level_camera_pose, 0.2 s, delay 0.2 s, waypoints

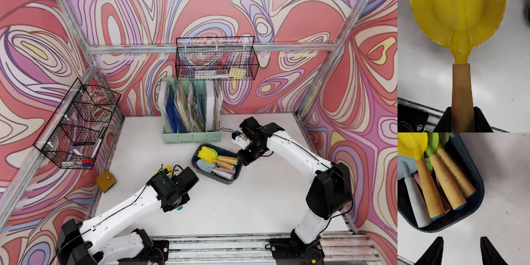R 197 737 434, -14 98 13, 83 5 55, 44. L -104 749 260, -3 97 24, 90 -8 42, 23. Camera 872, -1 78 63, 100 2 0
R549684359486598513583505555044 L474687315497597524590492542023

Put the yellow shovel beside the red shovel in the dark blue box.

R567683355489597523594503533050 L483677321499598520581489557008
